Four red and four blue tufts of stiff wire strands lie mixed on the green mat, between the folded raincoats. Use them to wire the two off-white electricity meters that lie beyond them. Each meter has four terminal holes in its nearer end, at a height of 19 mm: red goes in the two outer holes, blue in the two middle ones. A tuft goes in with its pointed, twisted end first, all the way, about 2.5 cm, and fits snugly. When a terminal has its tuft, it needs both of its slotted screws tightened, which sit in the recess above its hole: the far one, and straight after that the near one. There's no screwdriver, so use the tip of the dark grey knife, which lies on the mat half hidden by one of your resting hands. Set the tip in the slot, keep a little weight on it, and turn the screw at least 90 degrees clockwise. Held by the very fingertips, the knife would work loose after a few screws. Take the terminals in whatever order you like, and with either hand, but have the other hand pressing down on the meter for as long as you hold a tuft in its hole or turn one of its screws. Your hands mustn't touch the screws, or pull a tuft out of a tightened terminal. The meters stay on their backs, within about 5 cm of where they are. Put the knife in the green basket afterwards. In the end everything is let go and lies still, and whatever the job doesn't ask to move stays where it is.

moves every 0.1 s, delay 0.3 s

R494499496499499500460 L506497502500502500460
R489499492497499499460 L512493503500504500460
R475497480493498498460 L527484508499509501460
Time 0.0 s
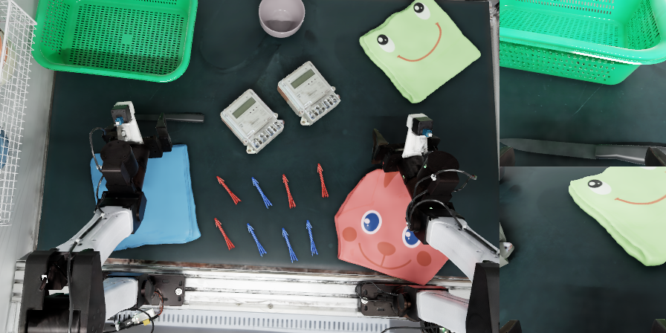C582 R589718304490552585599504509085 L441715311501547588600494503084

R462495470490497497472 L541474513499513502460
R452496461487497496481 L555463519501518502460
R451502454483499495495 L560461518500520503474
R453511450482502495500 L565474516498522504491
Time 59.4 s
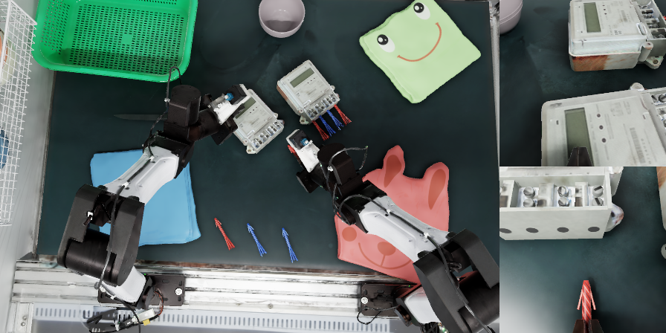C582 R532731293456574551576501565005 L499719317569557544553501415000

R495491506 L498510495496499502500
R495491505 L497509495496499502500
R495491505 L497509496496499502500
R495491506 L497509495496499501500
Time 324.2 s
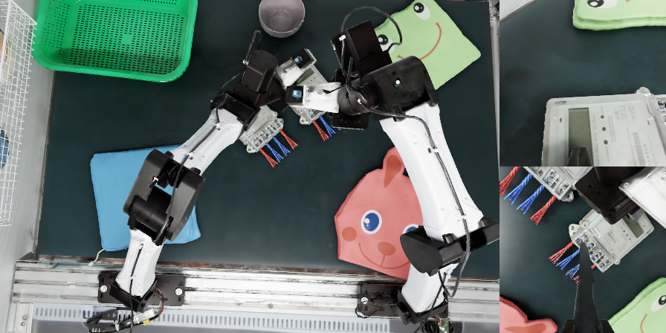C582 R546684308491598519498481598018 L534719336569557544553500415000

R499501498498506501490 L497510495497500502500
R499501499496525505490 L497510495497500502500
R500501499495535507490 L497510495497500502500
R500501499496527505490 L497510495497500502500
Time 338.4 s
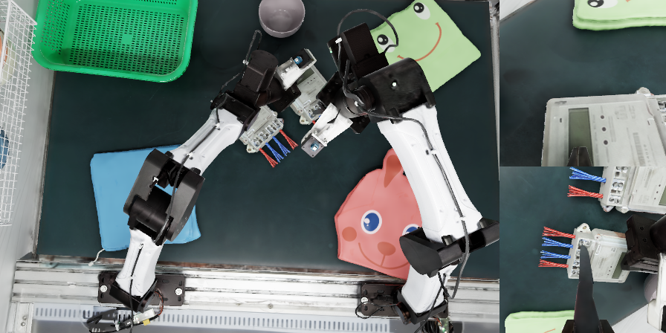C582 R545684306490598518424481562018 L534719336569557544553500415000

R500498501 L497510495497500502500
L497510495497501502500
R500501502 L497510495497501502500
R500501502 L497510495497500502500
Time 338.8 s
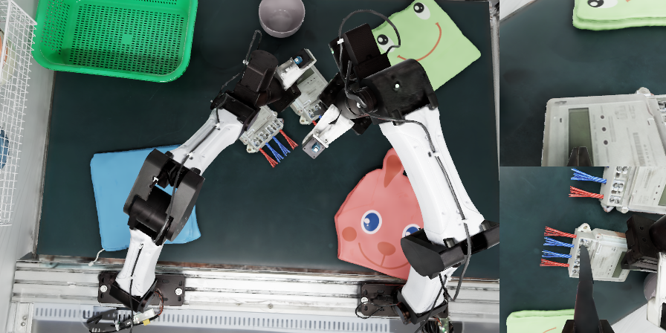C582 R545682306490598519424480562018 L534719336569557544553500415000

R500501502 L497510495497500502500
R500501502 L497510495497500502500
R500501502 L497510495497500502500
R500501502 L497510495497501502500
R500501502 L497510495497501502500
R500501502 L497510495497500502500
R499503502 L497510495497500502500
R499505502499500500490 L497510495497500502500
R499507502 L497510495497501502500
R498509502498500499490 L497510495497501502500
R498509502 L497510495497500502500
R499509502 L497510495497500502500
R499509501 L497510495497500502500
R499508501 L497510495497500502500
R499508501 L497510495497501502500
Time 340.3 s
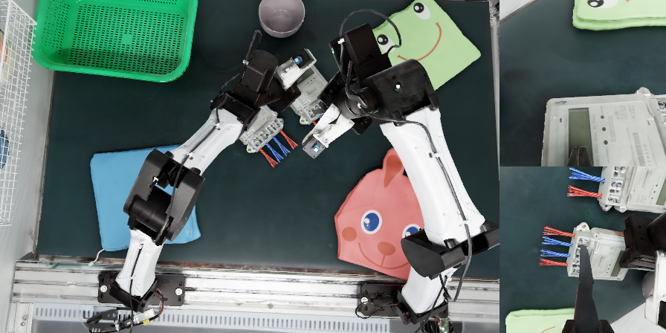C582 R545683306490598519424480562018 L534719336569557544553500415000

R499508501 L497510495497501502500
R499507501 L497510495497500502500
R499505501 L497510495497500502500
R499503500 L497510495497500502500
R499503500 L497510495497500502500
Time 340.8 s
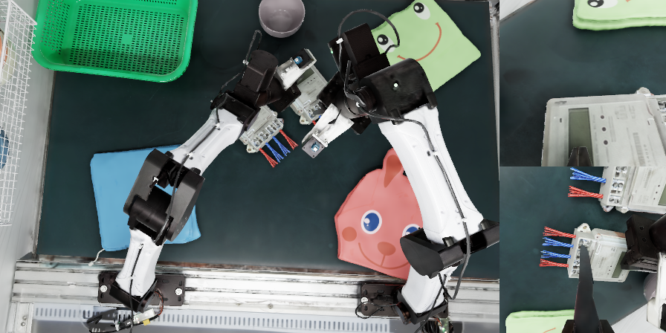C582 R545684306490598518424481562018 L534719336569557544553500415000

R500503500 L497510495497501502500
R500502500 L497510495497501502500
R500502500 L497510495497500502500
R500502500 L497510495497500502500
L497510495497500502500
L497510495497500502500
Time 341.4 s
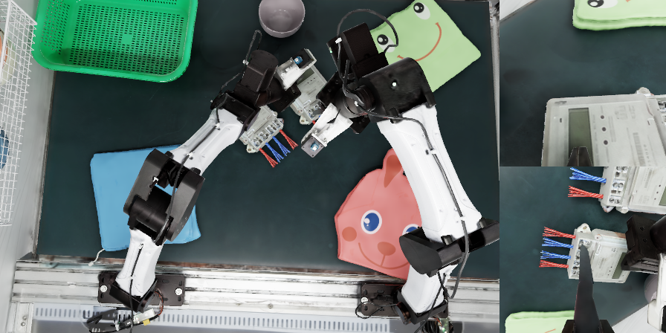C582 R544684307490598518424481562018 L534719336569557544553500415000

R500502501499507501490 L497510495497500502500
R499504502498515503490 L497510495497500502500
R499504504496535507490 L497510495497501502500
R500505506494553510490 L497510495497501502500
R501504507492569513490 L497510495497501502500
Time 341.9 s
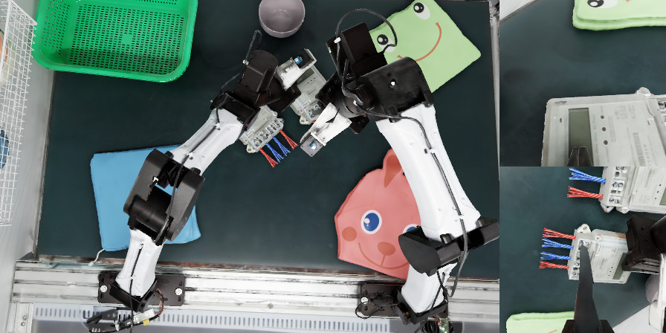C582 R544684307490598518430481569018 L534719336569557544553500415000

R502504508491578515490 L497510495497500502500
R504504507491584516490 L497510495497500502500
R504505507490587517490 L497510495497500502500
R505505506490589518490 L497510495497500502500
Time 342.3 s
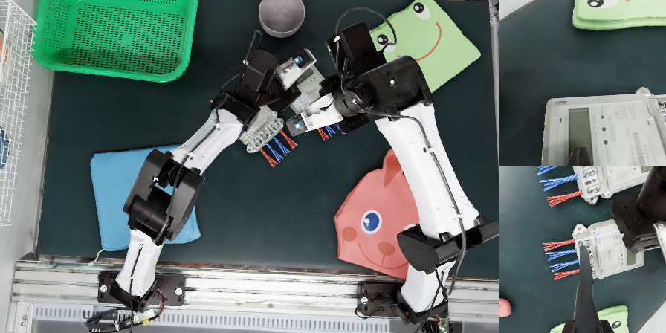C582 R544684308491598518485481597018 L534719336569557544553500415000

R506505506490590518490 L497510495497500502500
R507505505490591518490 L497510495497501502500
R508506503489591518490 L497510495497501502500
R508506502489591518490 L497510495497500502500
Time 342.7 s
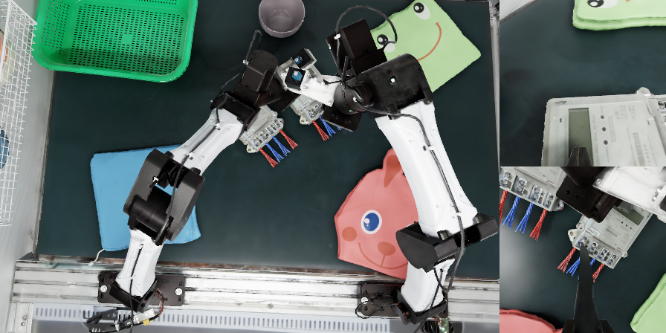C582 R545684309491598517555490583018 L534719336569557544553500415000

R508506500488590517490 L497510495497500502500
R507507498488590517490 L497510495497500502500
R506507497489589517490 L497510495497500502500
R505507496489589516490 L497510495497501502500
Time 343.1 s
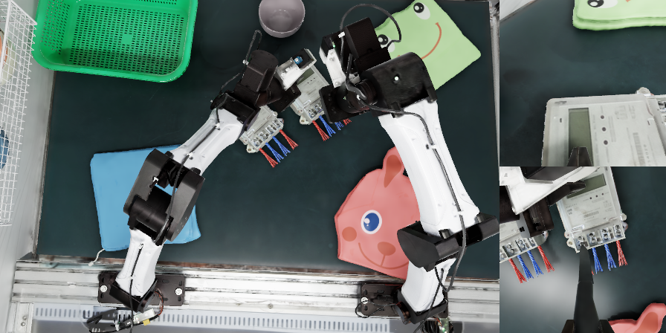C582 R547684309491598516600509501018 L534719336569557544553500415000

R504507495489589516490 L497510495497501502500
R503506496489586515490 L497510495497500502500
R502506495489582514490 L497510495497500502500
R502506496491565511490 L497510495497500502500
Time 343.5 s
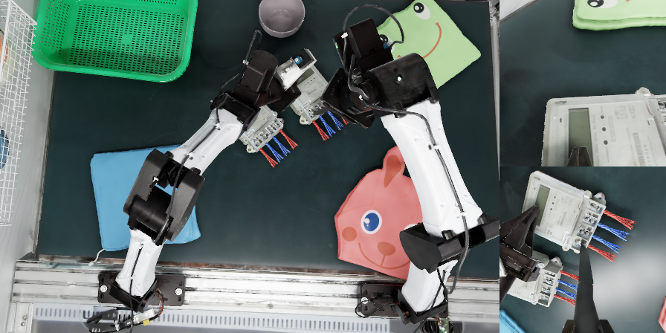C582 R548685308490598516564518426018 L534719336569557544553500415000

R502506498494550509490 L497510495497500502500
R502505499496531505490 L497510495497501502500
R502505499497518503490 L497510495497501502500
R502505500498509502490 L497510495497500502500
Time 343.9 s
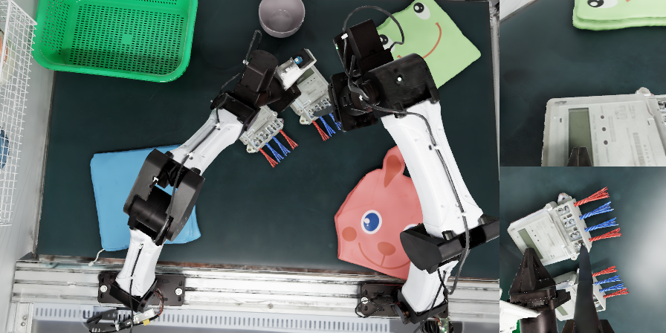C582 R548685307490598516507516402018 L534719336569557544553500415000

R502505500498505501490 L497510495497500502500
R502505500499503500490 L497510495497500502500
R502505500 L497510495497500502500
R502505500 L497510495497501502500
